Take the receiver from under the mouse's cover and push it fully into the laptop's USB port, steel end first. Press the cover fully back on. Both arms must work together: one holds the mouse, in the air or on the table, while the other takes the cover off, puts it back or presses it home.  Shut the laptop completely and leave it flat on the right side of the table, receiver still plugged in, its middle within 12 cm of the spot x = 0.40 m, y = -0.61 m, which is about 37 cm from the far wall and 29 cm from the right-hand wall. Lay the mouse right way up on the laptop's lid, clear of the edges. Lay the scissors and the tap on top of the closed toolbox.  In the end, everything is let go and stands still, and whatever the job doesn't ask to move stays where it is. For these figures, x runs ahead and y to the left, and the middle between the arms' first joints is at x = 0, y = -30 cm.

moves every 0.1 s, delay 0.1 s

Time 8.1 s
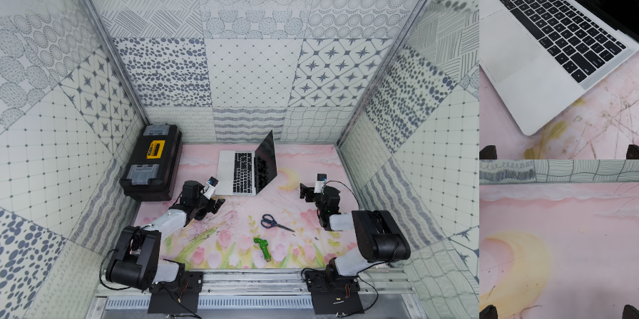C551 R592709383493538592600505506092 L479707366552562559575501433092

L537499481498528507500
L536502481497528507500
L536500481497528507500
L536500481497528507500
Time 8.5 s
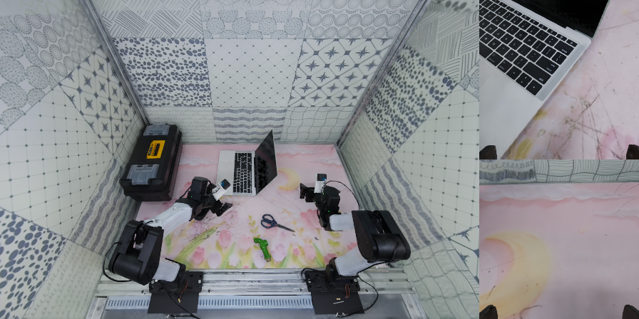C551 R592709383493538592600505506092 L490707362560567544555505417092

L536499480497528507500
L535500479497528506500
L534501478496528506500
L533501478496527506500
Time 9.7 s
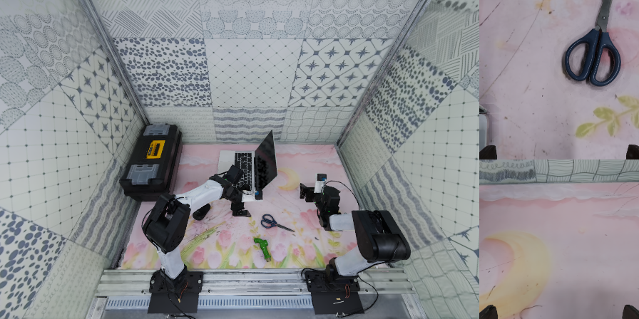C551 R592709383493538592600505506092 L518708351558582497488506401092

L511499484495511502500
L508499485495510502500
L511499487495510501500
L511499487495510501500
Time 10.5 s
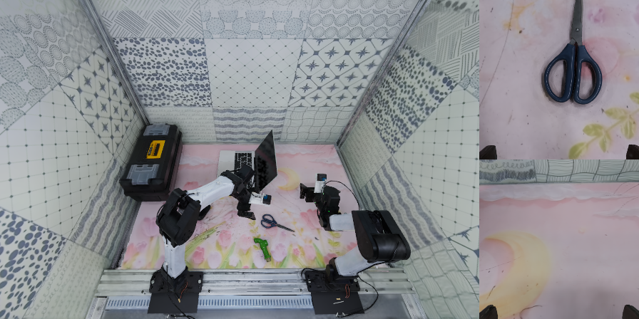C551 R592709383493538592600505506092 L525709348552584487471503404092

L504498490496505500500
L502499490495504500500
L502499492496503500500
L503498493496503499500
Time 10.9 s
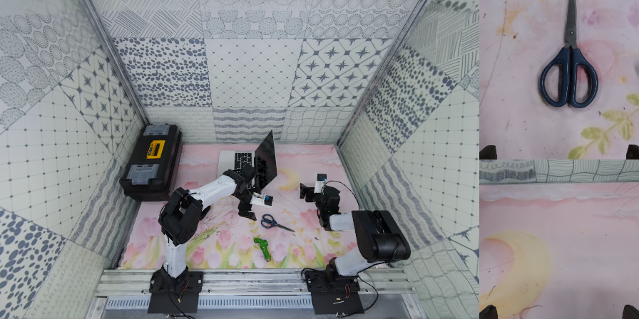C551 R592709383493538592600505506092 L525709347551585485468502405092

L503498493496502499500
L503498493496502499500
L502499494497501499500
L502499496
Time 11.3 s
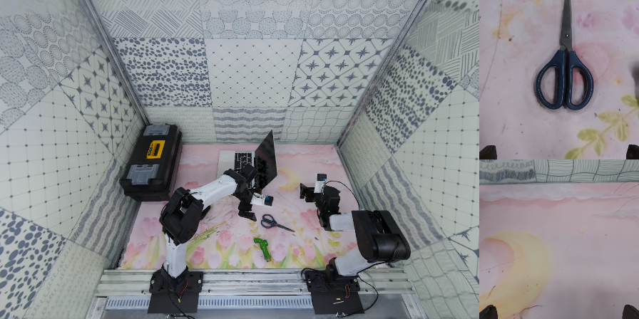C551 R592709383493538592600505506092 L526709346551584482466500406092

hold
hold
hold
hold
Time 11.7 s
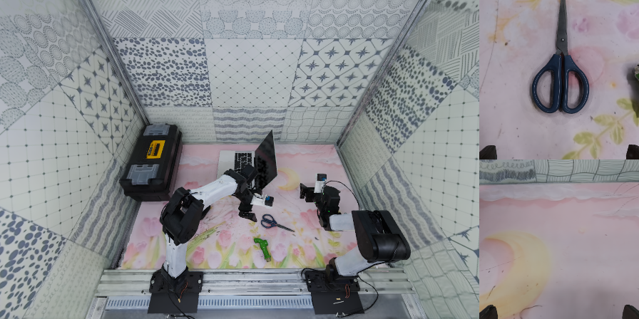C551 R592709383493538592600505506092 L526708345551584480466499406092

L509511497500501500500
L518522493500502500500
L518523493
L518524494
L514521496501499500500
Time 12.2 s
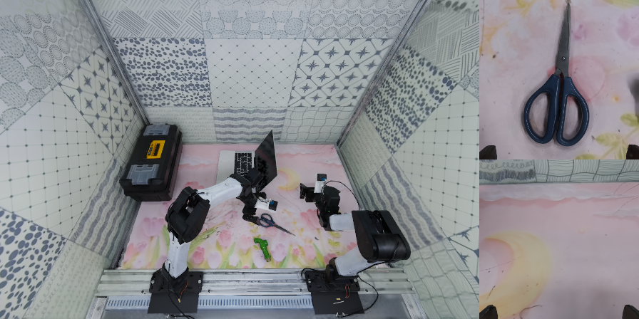C551 R592709383493538592600505506092 L531713343550584478462499408092

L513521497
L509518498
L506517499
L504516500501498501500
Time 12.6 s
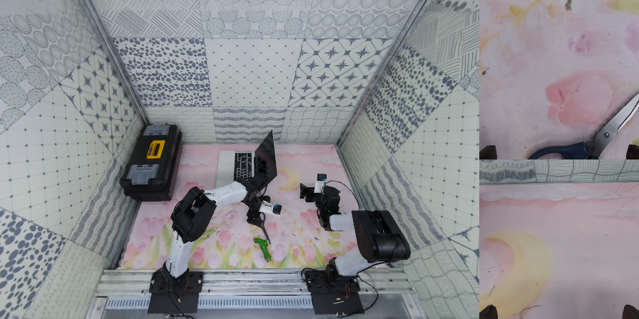C551 R592709383493538592600505506092 L536717341551583478461499408092

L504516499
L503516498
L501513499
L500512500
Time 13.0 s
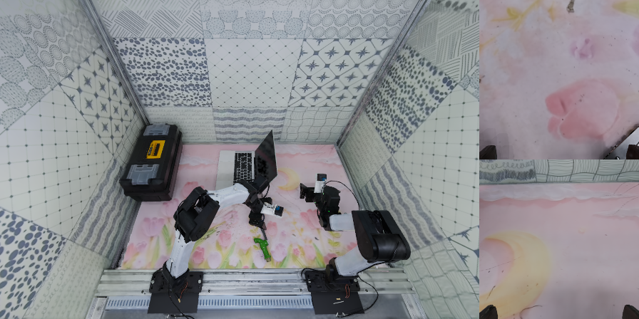C551 R592709383493538592600505506092 L538720340552583478461499408092

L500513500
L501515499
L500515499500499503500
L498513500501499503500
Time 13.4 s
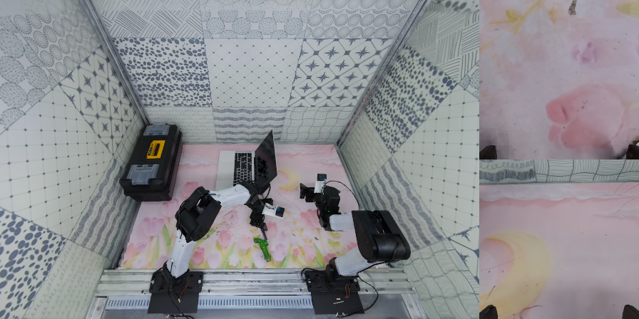C551 R592709383493538592600505506092 L539722340552582478461500408092

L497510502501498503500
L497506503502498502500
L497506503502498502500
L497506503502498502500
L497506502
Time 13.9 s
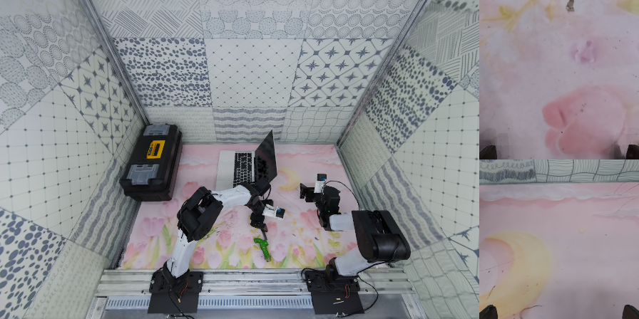C551 R592709383493538592600505506092 L540723340551583477461499408092

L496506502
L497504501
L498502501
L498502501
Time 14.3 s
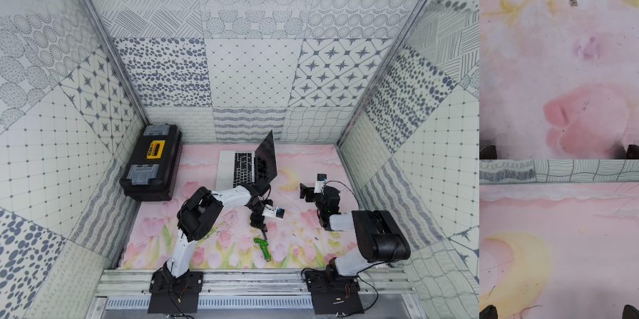C551 R592709383493538592600505506092 L539724340551583478462499408092

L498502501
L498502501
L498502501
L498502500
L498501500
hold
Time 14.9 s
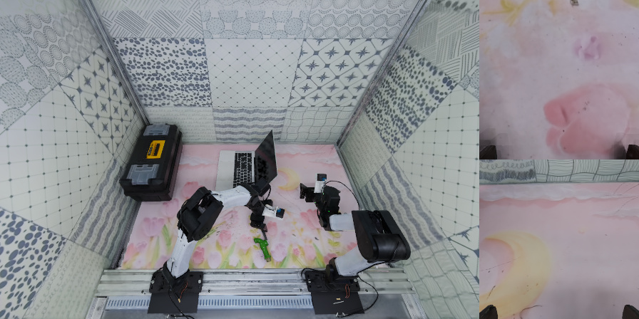C551 R592709383493538592600505506092 L539724340551583478462499407092

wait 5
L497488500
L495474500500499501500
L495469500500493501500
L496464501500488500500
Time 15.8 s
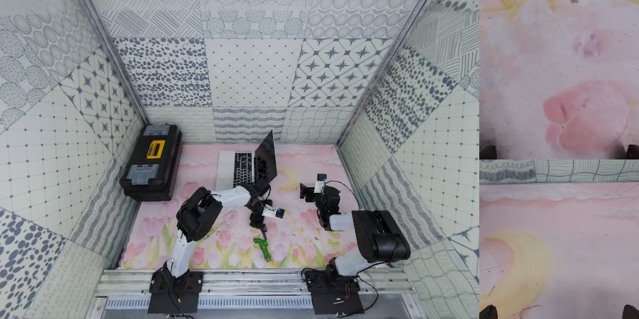C551 R592709383493538592600505506092 L538724340549585480463499407092

L501464501499481497500
L504467500499477496500
L506471502499473495500
L509473504499472494500
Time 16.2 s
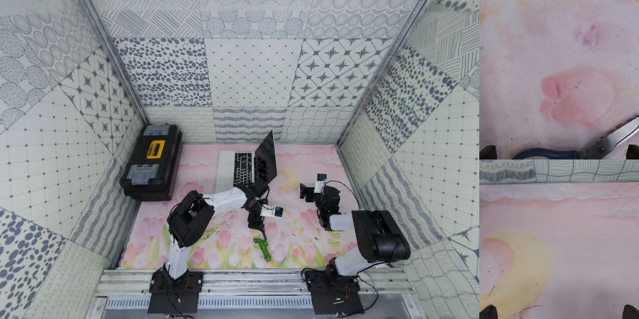C551 R592709383493538592600505506092 L534719339546588488478498402092

L510471507500470493500
L511470509501470492500
L511469509501470492500
L511470509501470492500
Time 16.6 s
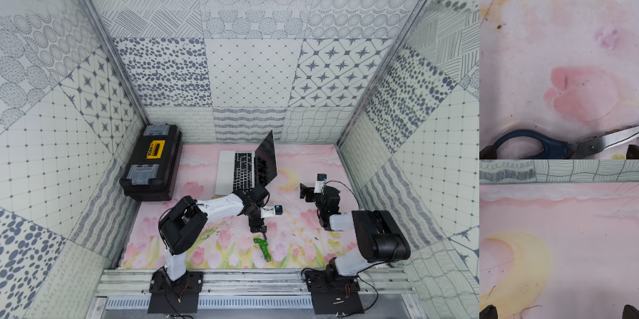C551 R592709383493538592600505506092 L532718338545589502505500400092

L510471509501469492500
L509472508501469492500
L508473508501469492500
L508474508501469492500
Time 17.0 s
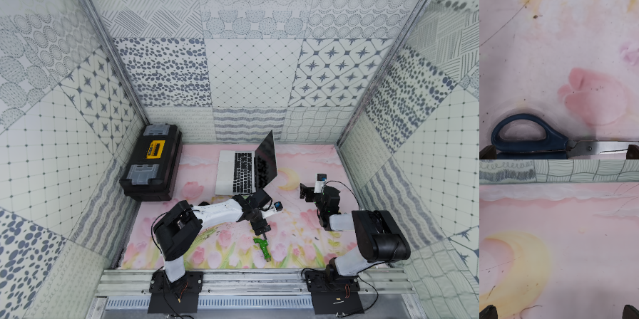C551 R592709383493538592600505506092 L532716338541590516532502405092

L508475508501469491500
L507476508500469491500
L506476507500469491500
L505476507500469492500
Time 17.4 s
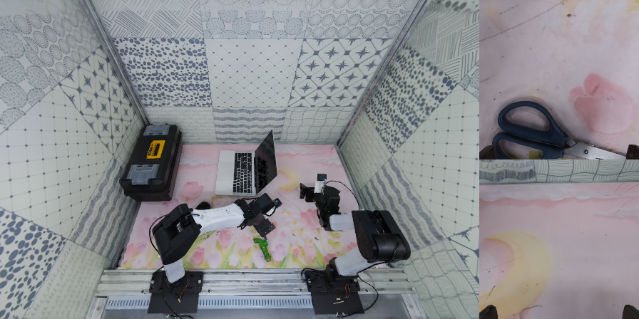C551 R592709383493538592600505506092 L532714339535590528556504417092

L505476506501469492500
L505475507501469492500
L506474508501468492500
L506476508501468492500
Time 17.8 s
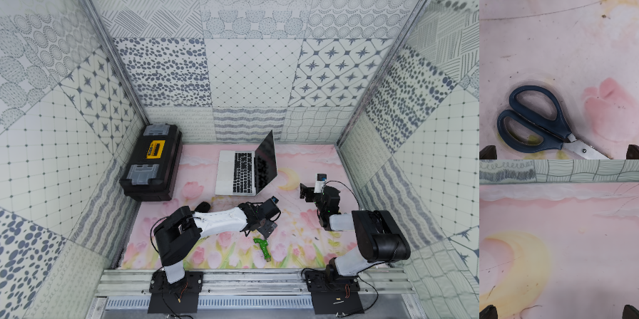C551 R592709383493538592600505506092 L530713338525589537576505435092

L505481507500468493500
L503487505499469495500
L501491504498469496500
L500491503498469496500
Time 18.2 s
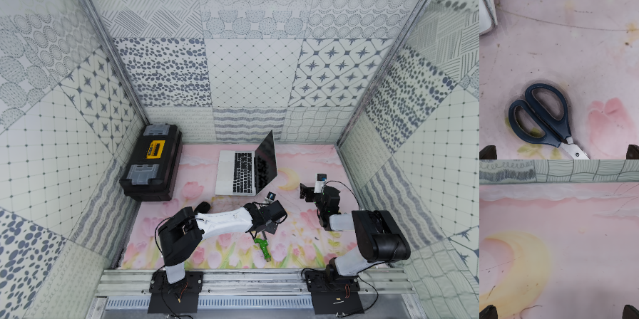C551 R592709383493538592600505506092 L530710340516588545591505459092

L499490502499468496500
L499490501499468496500
L498491501499468496500
L496492501499468496500
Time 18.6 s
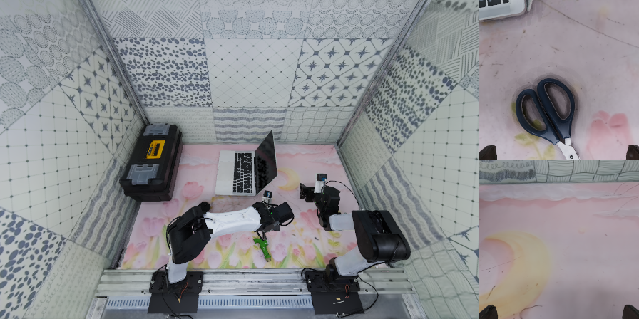C551 R592709383493538592600505506092 L530709340503588547599504486092

L495492500499468497500
L495492499498469497500
L495493498498469497500
L494493498498469498500
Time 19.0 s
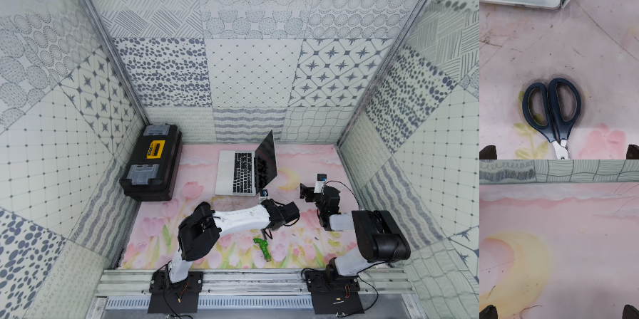C551 R592709383493538592600505506092 L529708340492588546599502514092

L494494497499477499500
L495495497499485499500
L494494497499491500500
L498494498499494499500
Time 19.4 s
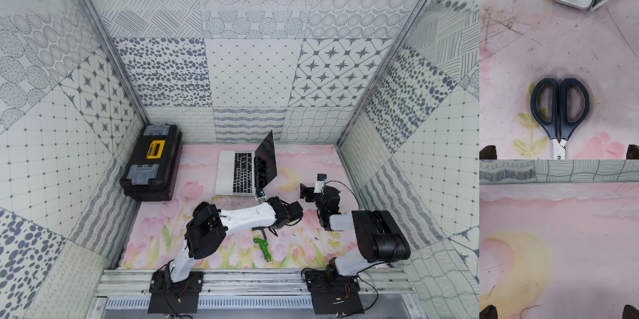C551 R592709383493538592600505506092 L528708340484589543594501533092

L500494499500496499500
L502494500500497499500
L502495500
L502497500
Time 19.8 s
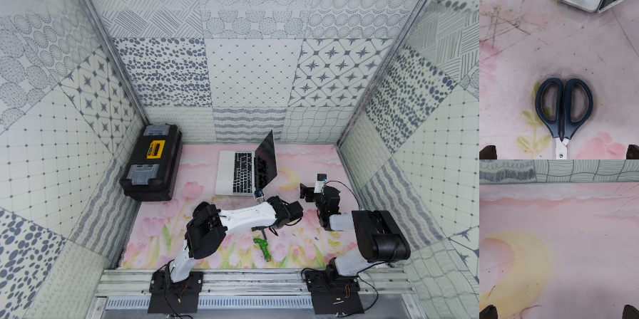C551 R592709383493538592600505506092 L528707340483589543593501536092

hold
hold
hold
hold
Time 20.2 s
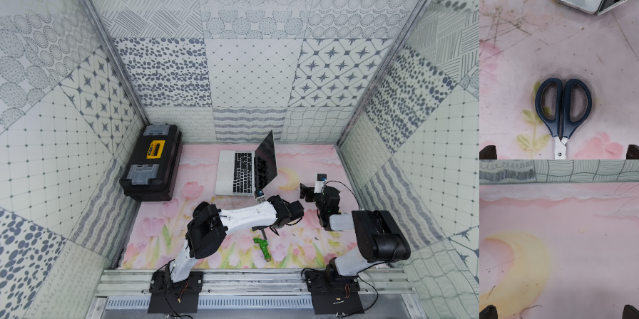C551 R592709383493538592600505506092 L528707340482589543593501537092

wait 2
L499514505503502500500
L497525510505504501500
L496526510505504502500
L497524513506504501500
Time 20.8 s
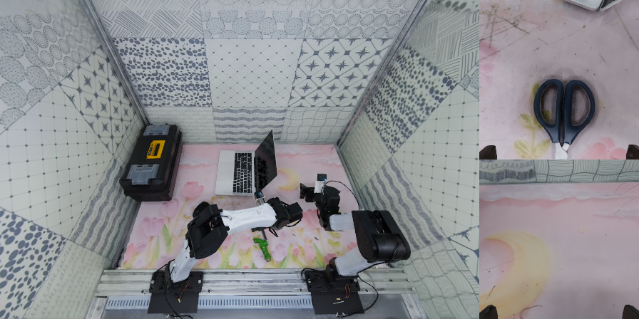C551 R592709383493538592600505506092 L527711340481588544593502536092

L500520515507504500500
L498522515506503501500
L498516513505502501500
L497514513504502500500
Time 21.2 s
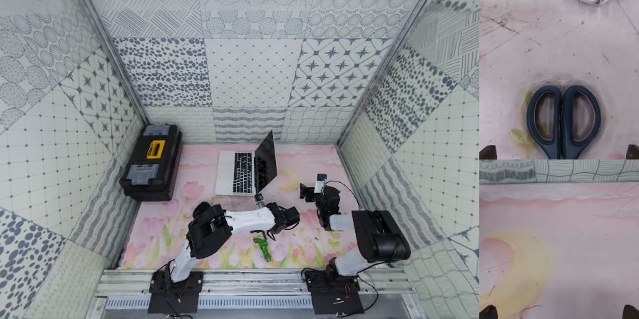C551 R592709383493538592600505506092 L527717342482586548595502532092

L495512513504501500500
L494512512503501501500
L495510512
L494510511
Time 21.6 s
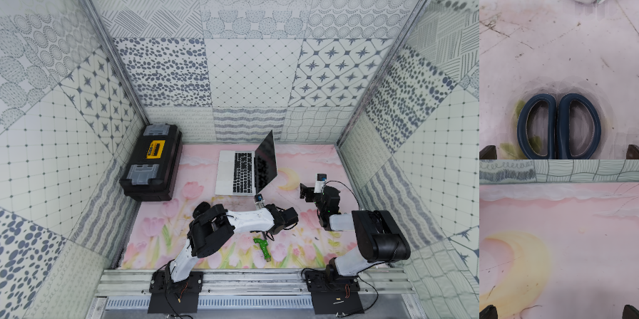C551 R592709383493538592600505506092 L527720344483585551595500531092

L493512510
L492512510
L492511509
L493508507
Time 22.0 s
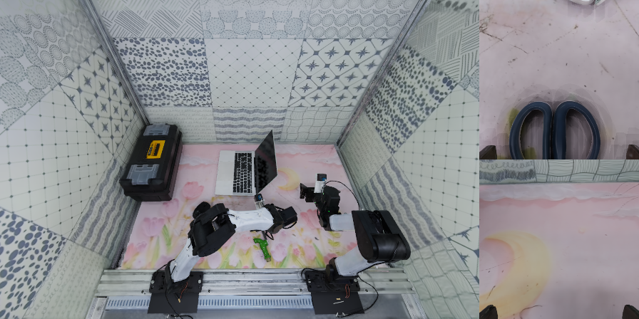C551 R592709383493538592600505506092 L527722345484584551595500530092

L493506506
L493505505
L493505505
L492505505
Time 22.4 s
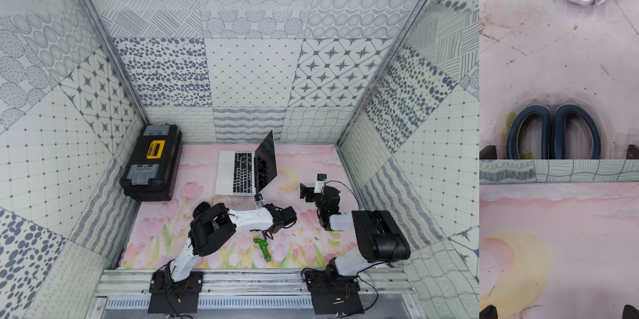C551 R592709383493538592600505506092 L527723346484584551595500530092

L494503504
L497501503
hold
hold
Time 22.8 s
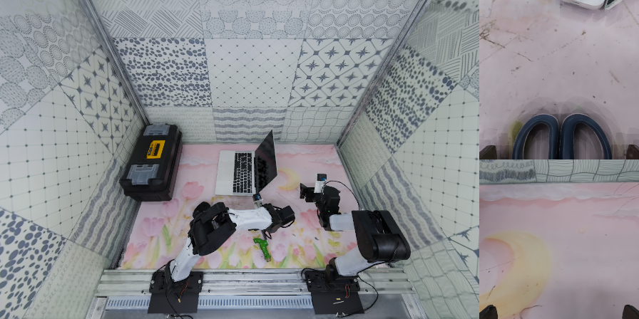C551 R592709383493538592600505506092 L525724347483584552595501530092

hold
hold
L499501500500500500494
L499501500500500500494
L500500500500500500488
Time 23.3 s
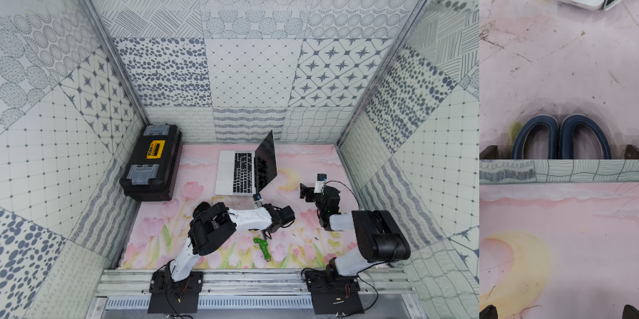C551 R592709383493538592600505506092 L525724347483584552595501530088

L501499500500500500488
L501499501500500500488
L501499501500500500488
L501499500500500500488
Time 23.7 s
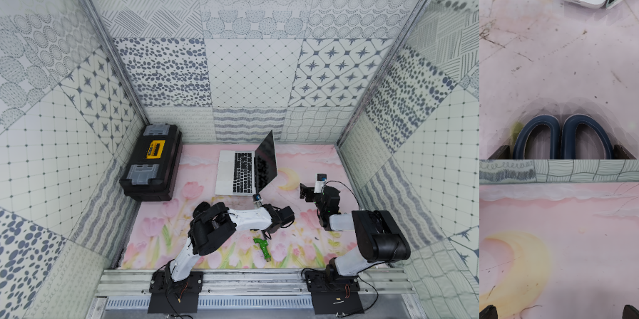C551 R592709383493538592600505506092 L525724347482584552595501530070

L501499500500500500488
L501499500500500500494
L501499500500500499494
L501499500500500500494
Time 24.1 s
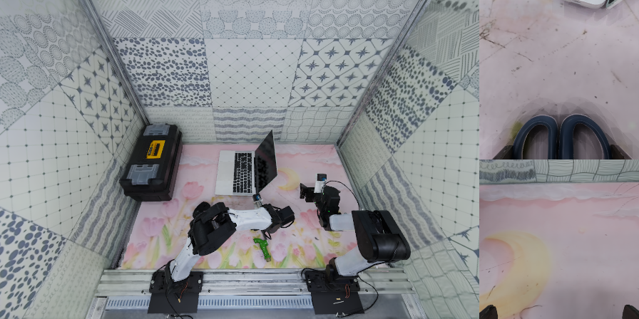C551 R592709383493538592600505506092 L525724347482584552595501530067

L501499500500500500504
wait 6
L498498506
L496497512
L495489515
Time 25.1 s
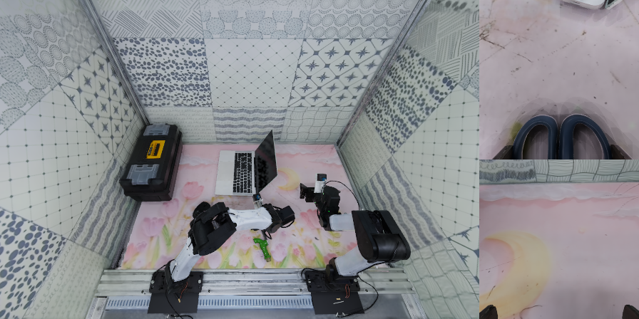C551 R592709383493538592600505506092 L525724347482584552595502530067

L497482516
L499470511
L499460507
L498466503
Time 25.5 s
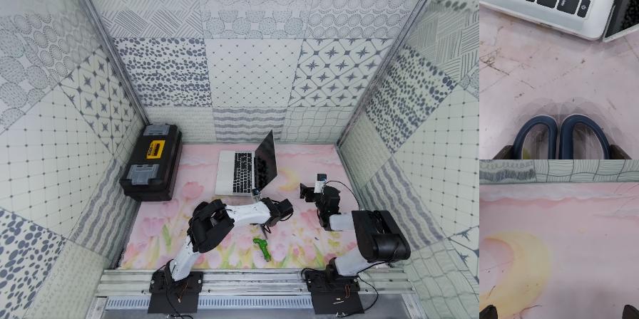C551 R592709383493538592600505506092 L524721352481584552595503531067

L497474501
L497481500
L498485500
L500485501501500496500
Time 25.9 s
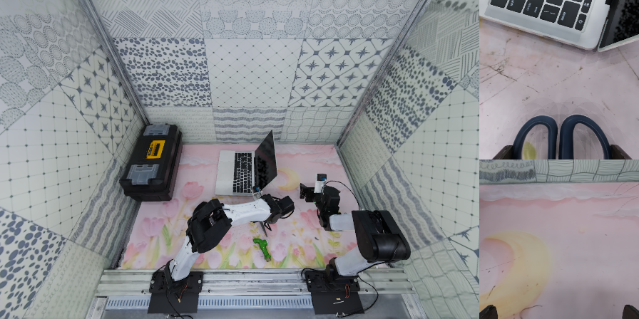C551 R592709383493538592600505506092 L523717352480584551595505530067

L501485501501500496500
L501487501501500496500
L501491500
L500498500
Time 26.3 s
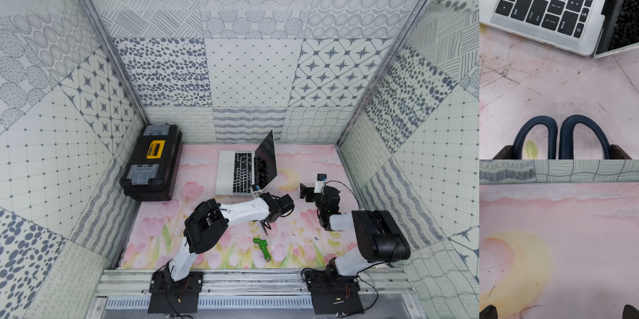C551 R592709383493538592600505506092 L524713353482583552595502530067

L500502499
L500504499
L500503499
L500503499
L500503499
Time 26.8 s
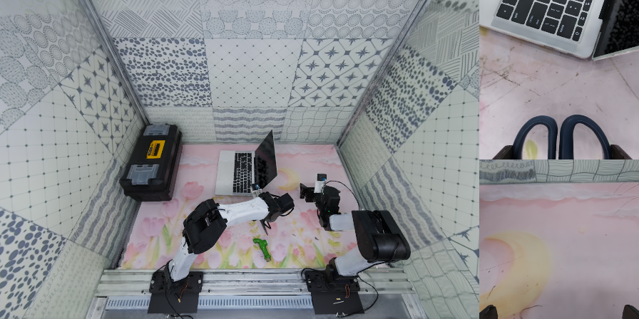C551 R592709383493538592600505506092 L524712353483583552595501530067

L500503499
L500503499
L500502499
L499502499
L487496504
L474488509500502500500
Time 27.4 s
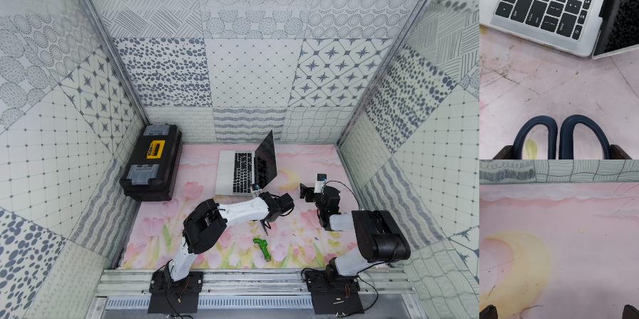C551 R592709383493538592600505506092 L523713353483584552595501530067

L465480513
L476477513502502498500
L480476513502504498500
L478480512501505499500
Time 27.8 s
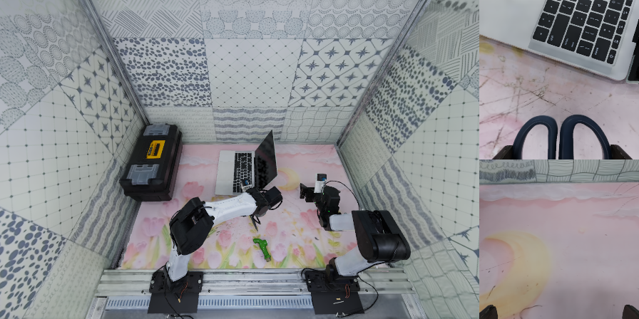C551 R592709383493538592600505506092 L512708356482584551595502531067

L470481512500506500500
L476482511501504500500
L478480512502504499500
L477481512501505499500
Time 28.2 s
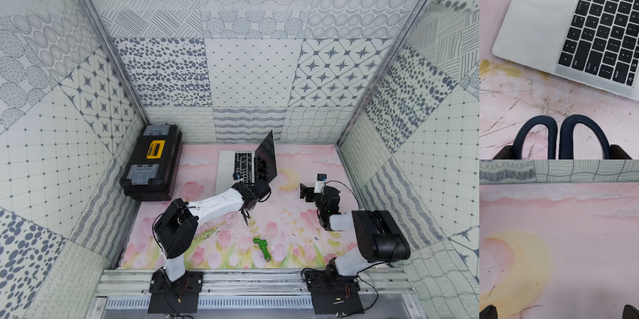C551 R592709383493538592600505506092 L502703360483584551596502528067

L471480513500506499500
L477482512501504499500
L479481512501505499500
L479482512501506499500
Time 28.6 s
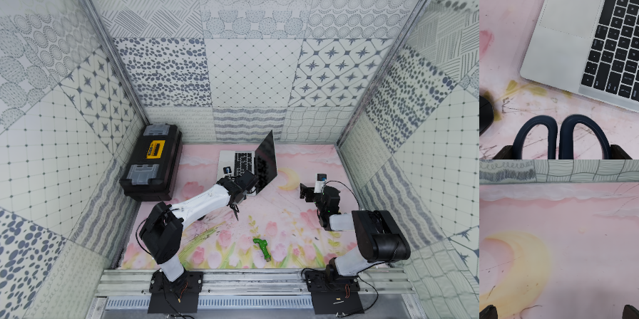C551 R592709383493538592600505506092 L492697363484584552596502527067

L473481513500507499500
L478483512501505499500
L479481512502506499500
L478482512501506500500
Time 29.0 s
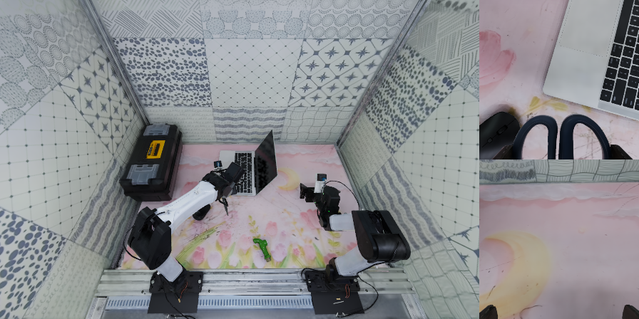C551 R592709383493538592600505506092 L483692367486584552597502524067

L473479514501506499500
L478482512501505499500
L480480511501506499500
L480477513501507499500
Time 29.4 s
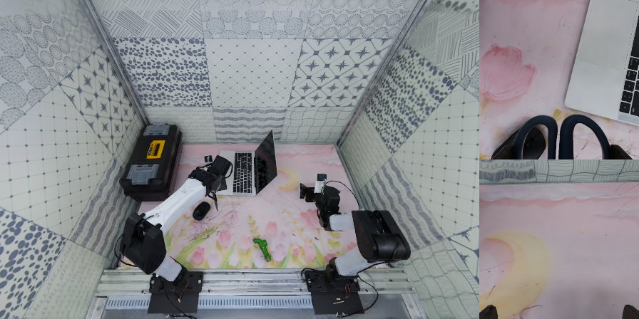C551 R592709383493538592600505506092 L473688370486585551598503522067

L474472516502507498500
L480473515504505498500
L481471515504506498500
L481471516503507498500
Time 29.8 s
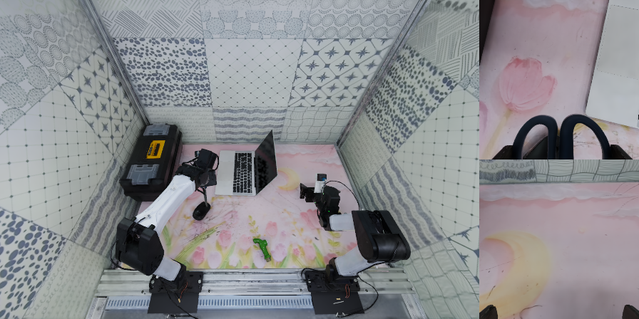C551 R592709383493538592600505506092 L463684373487585551598503520067

L474469519503507498500
L480475516503506498500
L482479515502507498500
L480481516502508498500
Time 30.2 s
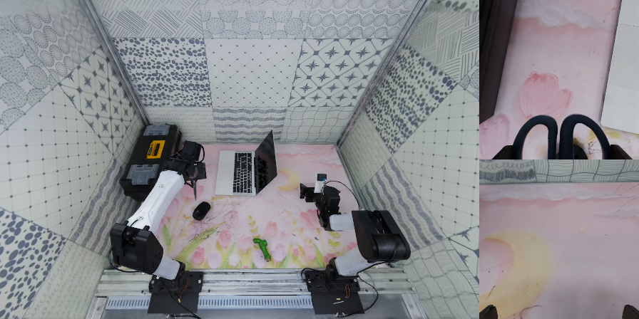C551 R592709383493538592600505506092 L453677376489585552598502518067

L473477521502507498500
L481483519502506499500
L483488520501507499500
L480493521500508499500
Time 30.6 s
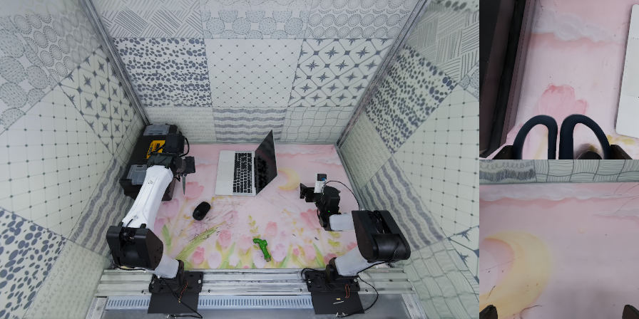C551 R592709383493538592600505506092 L443671379490584553599502515067

L471490525501508499500
L479491522502506499500
L481493522502507499500
L480495524502508499500
